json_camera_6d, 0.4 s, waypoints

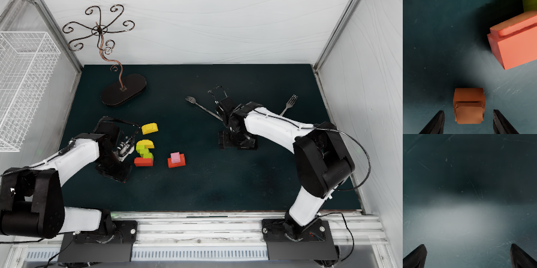R 130 46 887, 5 38 92, 100 -1 -5, 88. L -297 152 873, 2 51 86, 93 31 -20, 55. Camera 861, -1 -50 -87
{"right": {"position": [0.130, 0.046, 0.887], "rotation": [0.008, -0.925, 0.379, 0.999, -0.011, -0.050], "gripper": 0.088}, "left": {"position": [-0.297, 0.152, 0.873], "rotation": [0.368, -0.801, 0.473, 0.930, 0.306, -0.205], "gripper": 0.055}}

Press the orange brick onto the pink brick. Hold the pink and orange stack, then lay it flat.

{"right": {"position": [0.037, 0.061, 0.850], "rotation": [-0.083, -0.970, -0.227, 0.996, -0.087, 0.007], "gripper": 0.089}, "left": {"position": [-0.294, 0.152, 0.882], "rotation": [0.359, -0.809, 0.465, 0.933, 0.300, -0.198], "gripper": 0.054}}
